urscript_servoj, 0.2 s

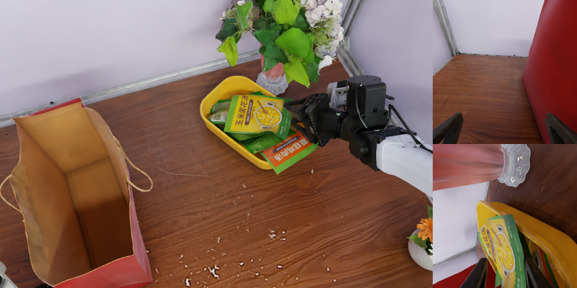R joints -9 110 65 6 -31 64, 505 -295 99, 73 41 -56, -46 -32 -83, 44. L joints -1 88 11 66 -3 -3, 365 304 113, 98 2 -20, 3 -100 4, 93. Camera 154 -3 774, 44 -14 -89, -31 -95 -1
servoj([-0.1603, 1.9254, 1.1418, 0.1080, -0.5350, 1.1156]) # right
rq_move(134) # right
servoj([-0.0201, 1.5332, 0.1995, 1.1436, -0.0604, -0.0514]) # left
rq_move(0) # left

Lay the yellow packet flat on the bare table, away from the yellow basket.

servoj([-0.1521, 1.9408, 1.1375, 0.1507, -0.5052, 1.1323]) # right
